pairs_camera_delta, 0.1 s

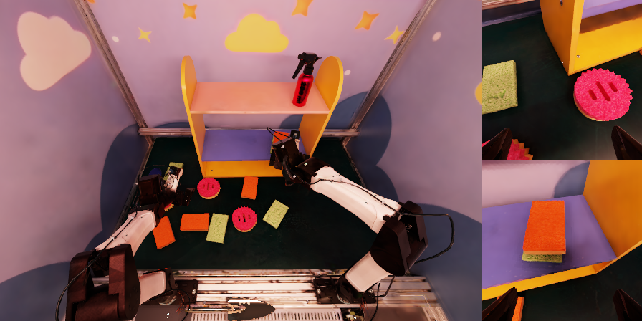R 193 -16 761, 19 -27 94, 98 16 -14, 96. L -250 113 795, 26 -22 94, 94 29 -20, 98. Camera 799, 1 -63 -78

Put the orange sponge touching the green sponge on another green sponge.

R: position x=+24 y=+12 z=-25 rotation rx=+1.8 ry=-0.9 rz=+0.8 grip=+1 | L: position x=+7 y=+10 z=-9 rotation rx=-3.0 ry=+4.0 rz=+6.4
